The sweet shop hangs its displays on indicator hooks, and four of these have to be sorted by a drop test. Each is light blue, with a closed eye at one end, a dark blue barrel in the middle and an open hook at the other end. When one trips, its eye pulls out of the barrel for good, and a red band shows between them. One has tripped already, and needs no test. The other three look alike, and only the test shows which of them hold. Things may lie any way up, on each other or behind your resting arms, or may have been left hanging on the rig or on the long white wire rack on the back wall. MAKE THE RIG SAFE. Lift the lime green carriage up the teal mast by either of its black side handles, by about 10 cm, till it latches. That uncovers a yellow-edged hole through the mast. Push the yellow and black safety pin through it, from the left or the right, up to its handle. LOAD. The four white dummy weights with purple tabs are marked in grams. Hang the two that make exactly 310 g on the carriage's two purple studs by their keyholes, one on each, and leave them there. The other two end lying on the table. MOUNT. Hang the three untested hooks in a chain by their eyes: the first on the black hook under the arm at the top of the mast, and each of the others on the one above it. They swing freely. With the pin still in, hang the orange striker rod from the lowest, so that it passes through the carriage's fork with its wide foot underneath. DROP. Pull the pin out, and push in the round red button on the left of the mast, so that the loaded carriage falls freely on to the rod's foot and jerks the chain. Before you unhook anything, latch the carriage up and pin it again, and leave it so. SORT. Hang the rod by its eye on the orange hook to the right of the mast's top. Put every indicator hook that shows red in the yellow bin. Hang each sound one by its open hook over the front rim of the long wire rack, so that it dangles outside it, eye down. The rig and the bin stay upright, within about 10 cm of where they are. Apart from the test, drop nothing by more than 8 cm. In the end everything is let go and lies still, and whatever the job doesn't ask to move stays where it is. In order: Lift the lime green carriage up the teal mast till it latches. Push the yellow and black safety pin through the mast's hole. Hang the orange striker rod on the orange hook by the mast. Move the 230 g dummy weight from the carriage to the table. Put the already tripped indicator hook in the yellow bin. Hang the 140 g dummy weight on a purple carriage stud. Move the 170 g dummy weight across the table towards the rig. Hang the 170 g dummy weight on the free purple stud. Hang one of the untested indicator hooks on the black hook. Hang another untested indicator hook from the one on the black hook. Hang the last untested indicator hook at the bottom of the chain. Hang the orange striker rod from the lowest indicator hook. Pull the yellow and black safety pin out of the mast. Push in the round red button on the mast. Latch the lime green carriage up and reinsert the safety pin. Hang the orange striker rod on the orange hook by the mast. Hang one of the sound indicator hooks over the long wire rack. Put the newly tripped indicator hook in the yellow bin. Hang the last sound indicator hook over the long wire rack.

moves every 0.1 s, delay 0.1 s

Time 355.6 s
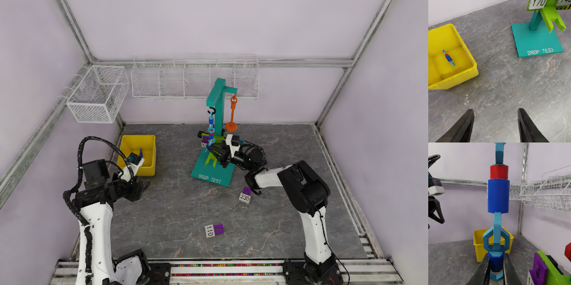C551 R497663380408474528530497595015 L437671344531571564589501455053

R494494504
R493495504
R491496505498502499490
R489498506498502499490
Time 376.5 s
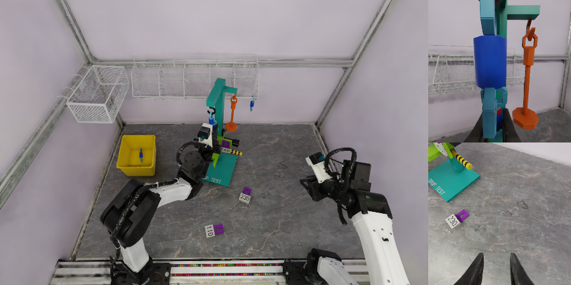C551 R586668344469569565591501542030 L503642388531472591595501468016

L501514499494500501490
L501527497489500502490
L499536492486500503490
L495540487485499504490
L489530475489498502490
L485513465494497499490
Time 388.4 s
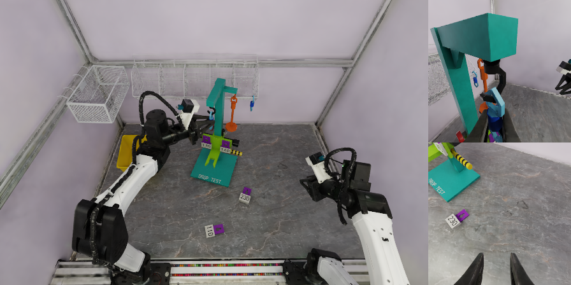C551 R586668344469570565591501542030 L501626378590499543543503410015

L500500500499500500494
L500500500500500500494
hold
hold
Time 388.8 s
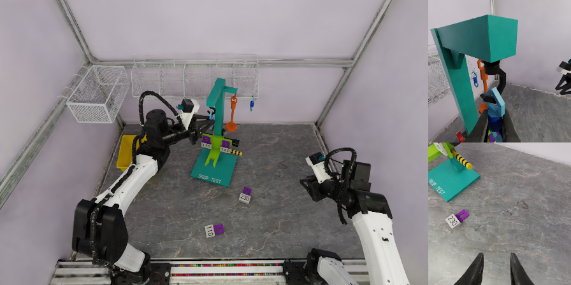C551 R586668344469570565591501542030 L501626378590499543543503410015

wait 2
L497511499498500511490
L493522498497500522490
L493509500501499524490
L493498501505499521490
L495501501503499515490
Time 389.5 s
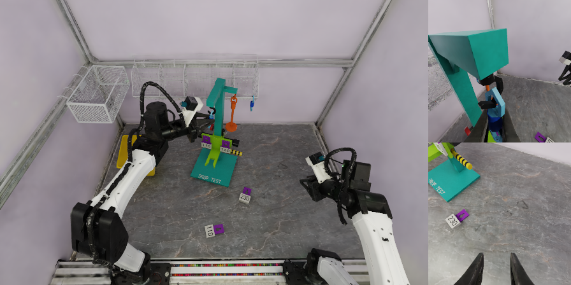C551 R586668344469570565591501542030 L501625378589511543542513410015

L495504500501499509490
L496504498500500505490
L497504498
L498502498
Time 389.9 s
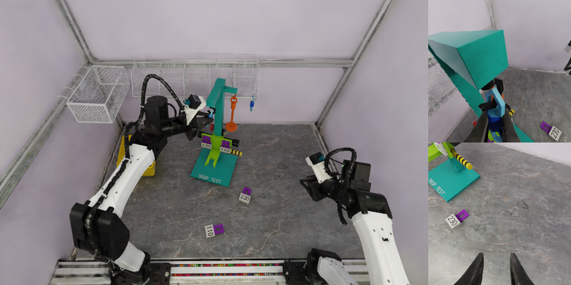C551 R586668344469570565591501542030 L500625379588518545541520411015

L498502499
L498501499
L498501499
hold
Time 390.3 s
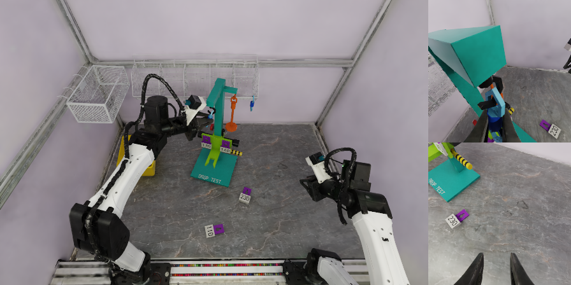C551 R586668344469570565591501542030 L499625379587520544541520411015

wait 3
L500498499
L500498499
L501498499
hold
L499498499501500501490
L498498500501500504490
L497496501501500503490
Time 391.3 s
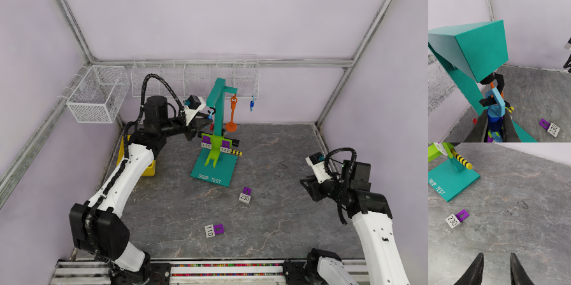C551 R586668344469570565591501542030 L499625379587520544541519411016

L496495502
L496499503
L496500503
L497501503
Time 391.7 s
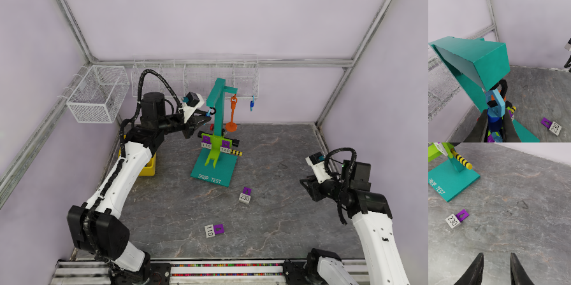C551 R586668344469570565591501542030 L498622379587521545541522411015

L497501503
L497500504
L497498504
L499499503
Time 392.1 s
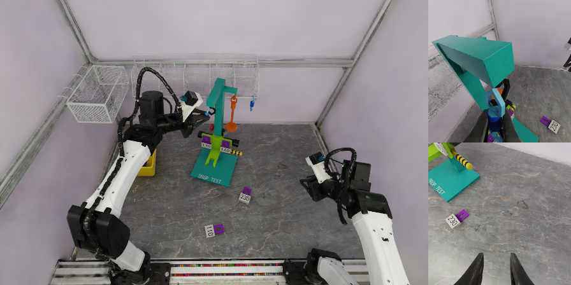C551 R586668344469570565591501542030 L496622379587522545541521411016

L500499502
hold
L501500502
L501500502
L501500502
hold
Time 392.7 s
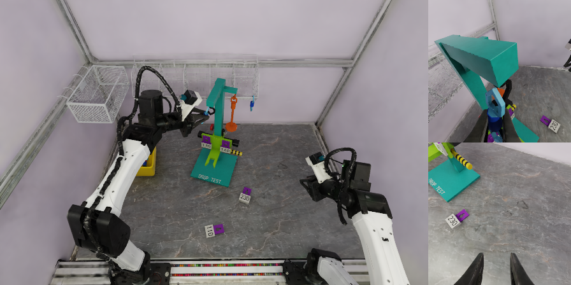C551 R586668344469570565591501542030 L496622380587522545541521411015

hold
L498499500501501500490
L495499500501502500490
L486498503501501500490
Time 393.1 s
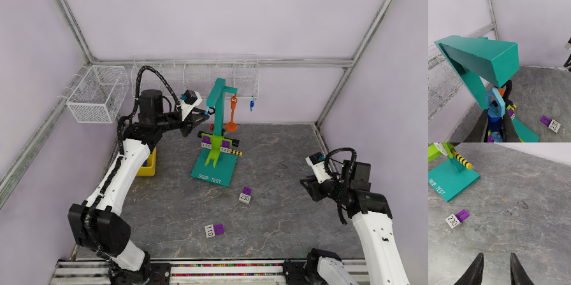C551 R586668344469570565591501542030 L496622380587522544540521411016

L479499507500499500490
L483503506
L492506503
L500508499
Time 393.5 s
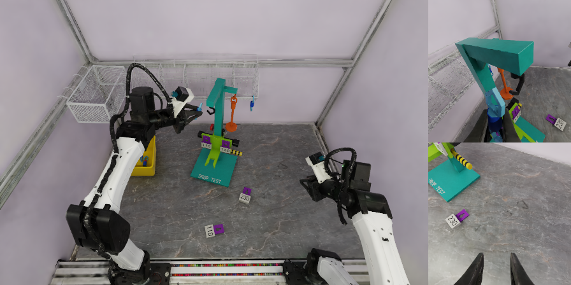C551 R586668344469570565591501542030 L489620382586520546542523412015

L502507499
L502506499
L501506499
L501506499
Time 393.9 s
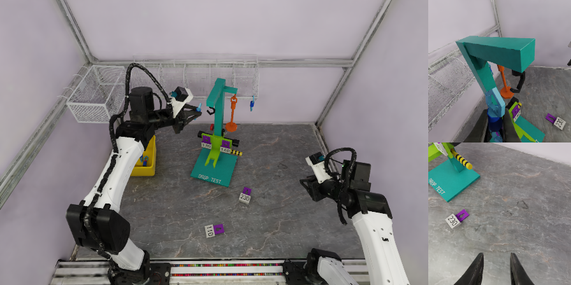C551 R586668344469570565591501542030 L489620382587520546541523412015

L501505500
L501504500
L501503500
L501503500
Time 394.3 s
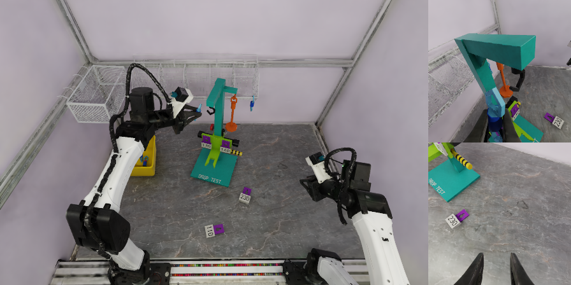C551 R586668344469570565591501542030 L489621382587521545541522412016

L501502500
L501502500
L500502500
L500502501
L500502501
L500502501
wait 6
L497494511502496495490
L494488523503492490490
L487484539503485482490
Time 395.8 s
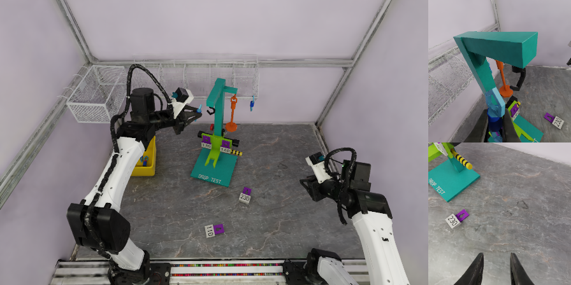C551 R586668344469570565591501542030 L490622383586520546542521412015

L480479550503481476490
L473478555501477470490
L466475556501474465490
L461474551501474461490
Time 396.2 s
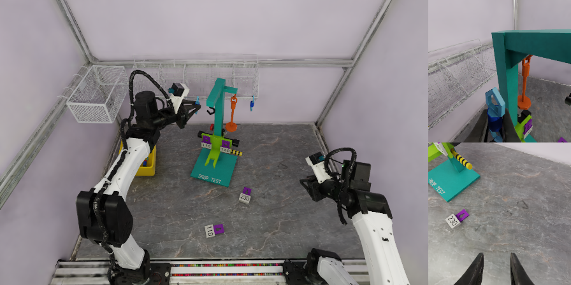C551 R586668344469570565591501542030 L487623396580506559559509419015

L459474546502474459490
L459474539503476457490
L459474534503477456490
L459475527504479455490
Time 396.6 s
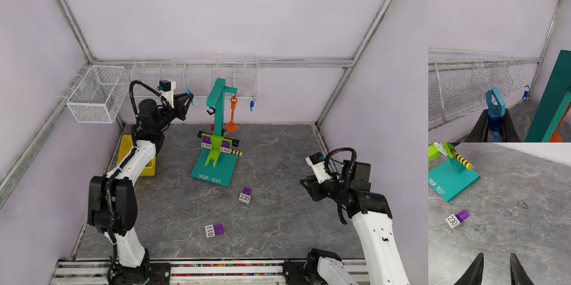C551 R586668344469570565591501542030 L478624413559483579576478439016

L458476522505479455490
L458479517507481454490
L459482513507482454490
L459486509508484454490
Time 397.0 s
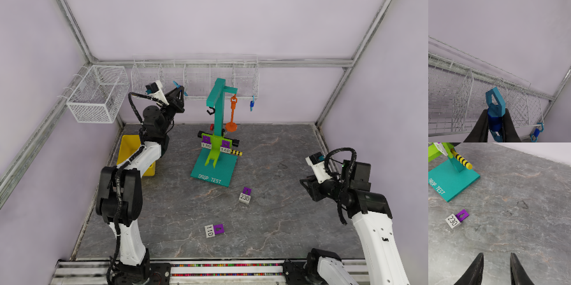C551 R586668344469570565591501542030 L468623421531465588572448454016

L458488507509485454490
L459489503512485453490
L459490500513486453490
L460489497516487454490
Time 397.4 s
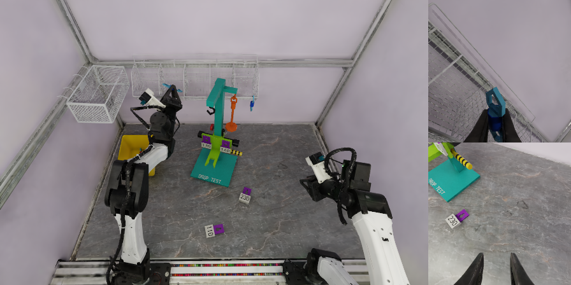C551 R586668344469570565591501542030 L460626425504457590556426462016

L460489493517487454490
L460492491519487454490
L462497490519488455490
L464503489520489455490
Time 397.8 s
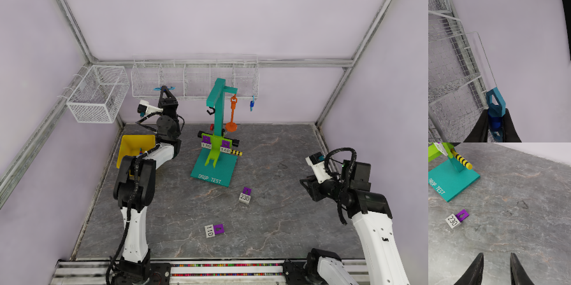C551 R586668344469570565591501542030 L450627425469452582524412458016

L465509489520489456490
L467513488522488457490
L469517488522488458490
L472521488523488459490
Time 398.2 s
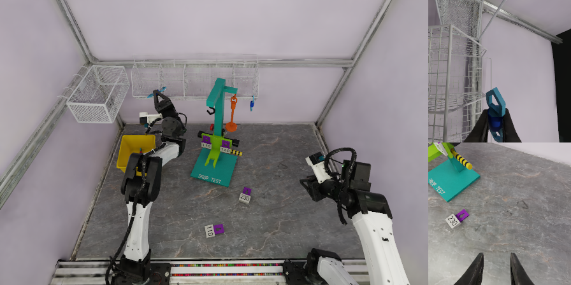C551 R586668344469570565591501542030 L442632424442458569496416445016

L474524488523488460490
L477525490521488464490
L480526492520488467490
L484523498516490474490
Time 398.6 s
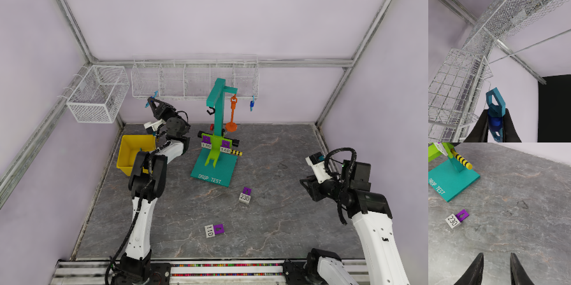C551 R586668344469570565591501542030 L435640421421470554477433429016

L487520504513492480490
L492513509508496489490
L495506513504498495490
L496501511
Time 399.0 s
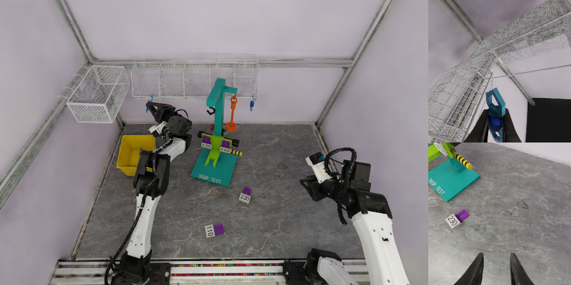C551 R586668344469570565591501542030 L434645423414478546472444422016

L497499508
L497499504
L497499504
L497499504
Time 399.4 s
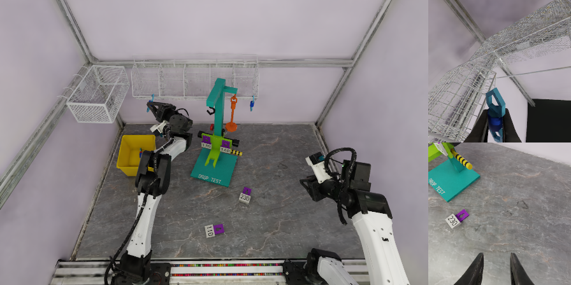C551 R586668344469570565591501542030 L434645424414478546472445421016

L497498504
L497499503
L497500502
L497501501
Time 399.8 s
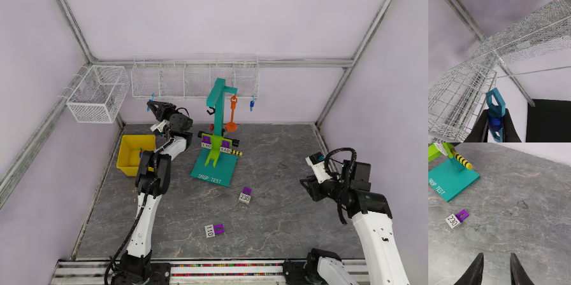C551 R586668344469570565591501542030 L434645424414478546472445421016

L498500501
hold
hold
hold
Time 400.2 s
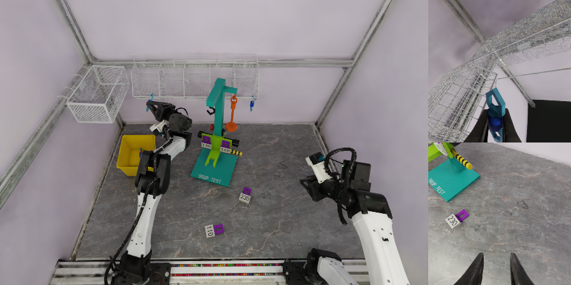C551 R586668344469570565591501542030 L433645425414478546472445421016

hold
L501500503
L501502506
L502504509
L501506510
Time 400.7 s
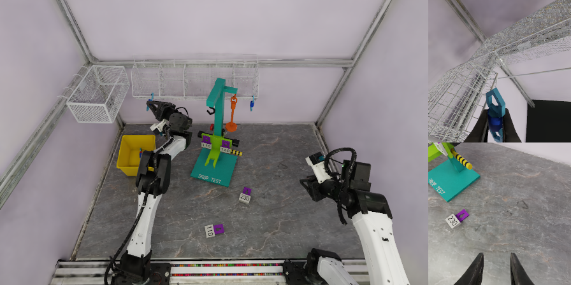C551 R586668344469570565591501542030 L433645425414478545472446421016

L501506510
L500504510
L500503509
L500503508
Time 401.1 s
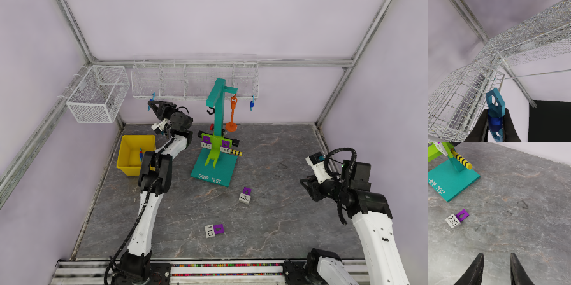C551 R586668344469570565591501542030 L434647428414478545472446421016

L500503507
L500504507
L500502505
L500501504
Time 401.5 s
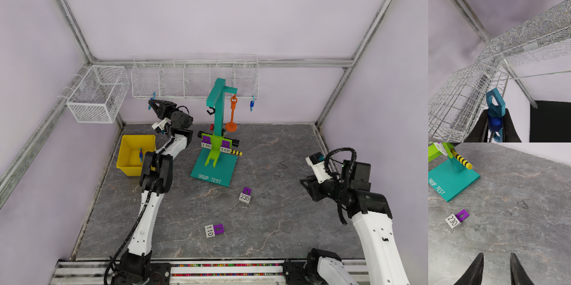C551 R586668344469570565591501542030 L434648430413478545472445421016

L500500502
hold
hold
L501501500
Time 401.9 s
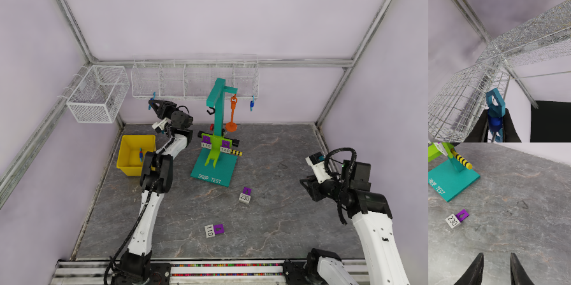C551 R586668344469570565591501542030 L434648431414478545472445421016

L501502498501501500490
L502505497
L502507497500501500490
L502504497
L502501497
L502500497
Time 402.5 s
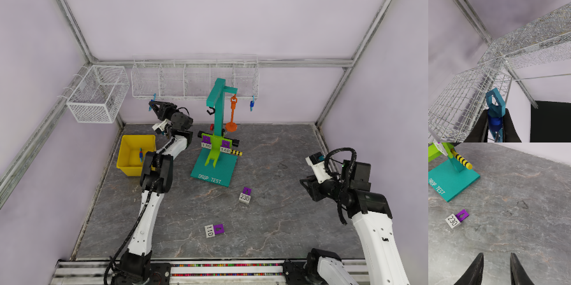C551 R586668344469570565591501542030 L434650431414478546472446421016

L502500497
L502500498
L502500498
L502499498
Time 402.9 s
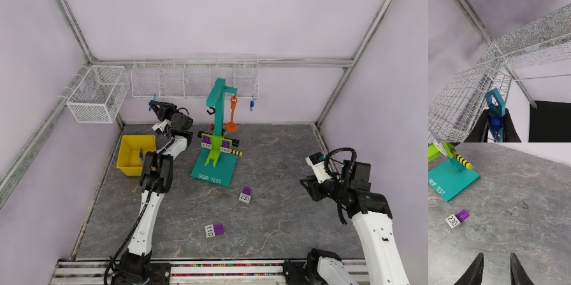C551 R586668344469570565591501542030 L434650430414478546471447420016

L501499498
L500499498
L500499498
L500499499
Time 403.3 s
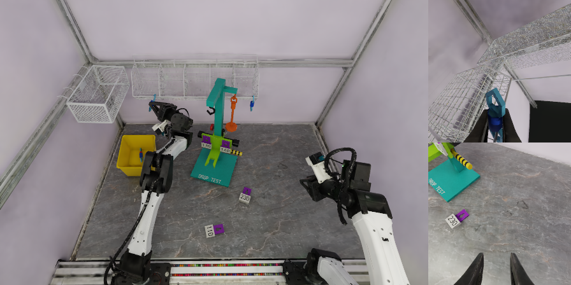C551 R586668344469570565591501542030 L434650430414478546471446421016

hold
hold
hold
hold
hold
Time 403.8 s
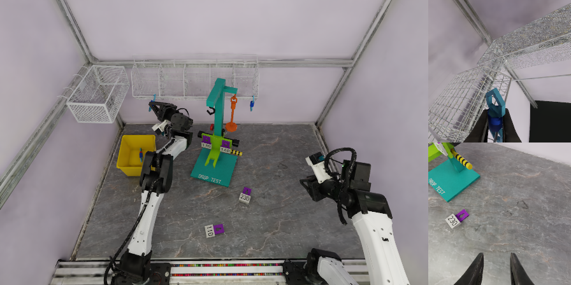C551 R586668344469570565591501542030 L434650430414478546471446421016

hold
hold
L499499499500500500516
L499499499500500500516
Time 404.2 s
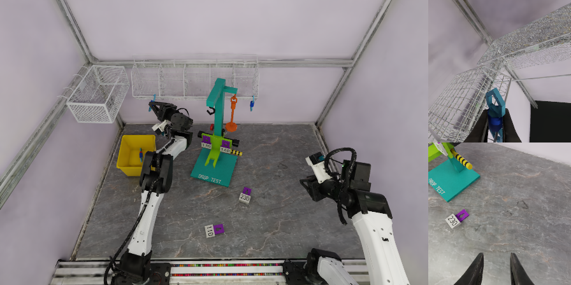C551 R586668344469570565591501542030 L433650430414478546472446421017

L500499499500500500513
L500495499
L500494499503501500500
L500494499503501500500
